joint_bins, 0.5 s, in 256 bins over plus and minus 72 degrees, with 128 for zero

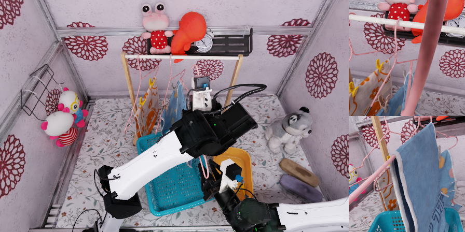R joints 88 57 28 34 63 8, 154 -40 302, 90 42 5, 43 -88 -21, 35. L joints -68 115 144 -80 -76 -51, 288 3 459, 96 21 -17, 21 -98 1, 4. Camera -130 61 886, 64 -1 -77, -2 -100 -1

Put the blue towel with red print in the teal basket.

111 133 128 134 109 122 110 128 128 128 128 128 128 0
